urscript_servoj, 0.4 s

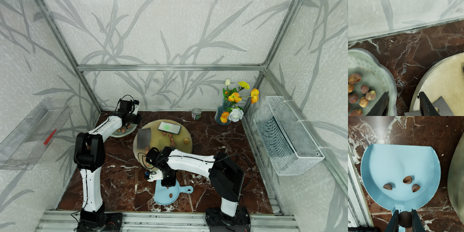R joints 59 103 75 -65 -4 -29, 151 -31 86, -8 0 -100, 100 -4 -8, 20. L joints -11 126 102 -24 4 3, 567 172 119, 63 -22 -75, -30 -95 2, 41. Camera -112 -62 888, 67 -1 -75, -3 -100 -2
servoj([1.0284, 1.8015, 1.3140, -1.1287, -0.0665, -0.5029]) # right
rq_move(203) # right
servoj([-0.1891, 2.1966, 1.7801, -0.4177, 0.0645, 0.0610]) # left
rq_move(146) # left

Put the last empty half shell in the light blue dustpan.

servoj([1.1773, 1.7210, 1.1262, -0.8684, -0.0483, -0.3193]) # right
rq_move(212) # right
servoj([-0.3508, 2.0689, 1.6578, -0.4364, -0.1167, -0.1278]) # left
rq_move(148) # left
